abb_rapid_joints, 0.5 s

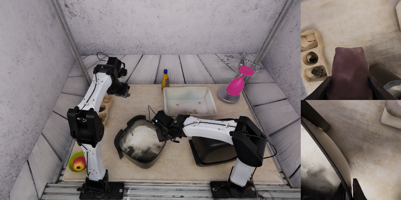R joints 57 100 70 -39 13 36, 252 2 100, 39 16 -91, 30 -95 -4, 9. L joints -9 112 115 -73 2 8, 439 230 225, 34 -8 -94, -29 -96 -2, 53. Camera -176 53 880, 65 2 -76, 0 -100 -3
T_ROB_R: MoveAbsJ [56.6,100.2,69.6,-38.7,13.4,36.3], vmax, fine, tool0;
T_ROB_R: g_MoveTo 8.8;
T_ROB_L: MoveAbsJ [-8.9,111.8,114.8,-72.8,1.9,7.7], vmax, fine, tool0;
T_ROB_L: g_MoveTo 52.8;

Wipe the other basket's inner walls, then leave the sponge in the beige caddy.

T_ROB_R: MoveAbsJ [62.2,102.0,71.2,-41.5,22.8,53.1], vmax, fine, tool0;
T_ROB_R: g_MoveTo 46.9;
T_ROB_L: MoveAbsJ [-7.2,117.8,118.4,-67.8,-6.7,-15.4], vmax, fine, tool0;
T_ROB_L: g_MoveTo 12.6;
